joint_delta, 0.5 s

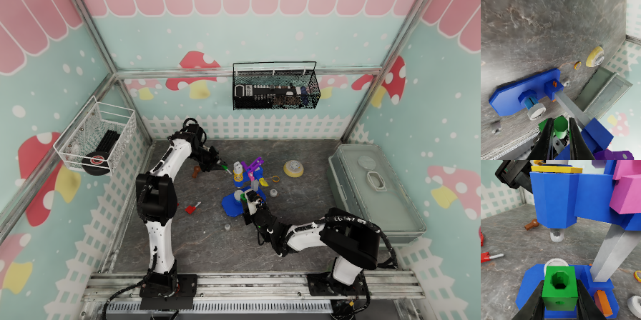R joints 60 100 33 50 33 7, 292 19 118, 87 43 -23, 46 -89 5, 30. L joints -10 121 110 -65 43 -44, 433 117 162, 7 -70 -71, 47 -60 65, 13. Camera -115 47 883, 63 -1 -78, -1 -100 0

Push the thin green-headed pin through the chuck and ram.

R470558560532452487487 L496512499504551594487
